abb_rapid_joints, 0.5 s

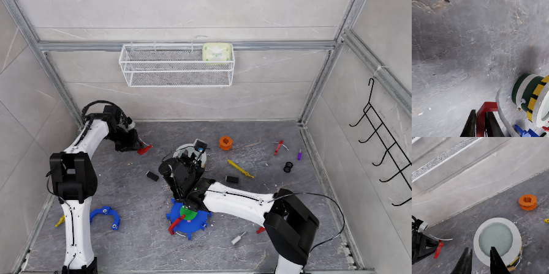R joints 57 101 70 1 55 52, 369 -1 221, 95 -4 -29, -17 -88 -44, 22. L joints 0 135 121 -61 28 -10, 515 225 81, 20 -47 -86, 6 -87 49, 8. Camera -120 -51 885, 65 -1 -76, -2 -100 0
T_ROB_R: MoveAbsJ [56.8,100.6,69.9,1.5,54.6,52.1], vmax, fine, tool0;
T_ROB_R: g_MoveTo 21.8;
T_ROB_L: MoveAbsJ [-0.5,135.5,121.1,-61.4,27.7,-10.4], vmax, fine, tool0;
T_ROB_L: g_MoveTo 8.4;

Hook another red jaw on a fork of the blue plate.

T_ROB_R: MoveAbsJ [57.0,100.2,69.3,3.5,55.9,52.5], vmax, fine, tool0;
T_ROB_R: g_MoveTo 23.1;
T_ROB_L: MoveAbsJ [-7.1,128.6,117.8,-64.3,35.5,-31.0], vmax, fine, tool0;
T_ROB_L: g_MoveTo 0.0;
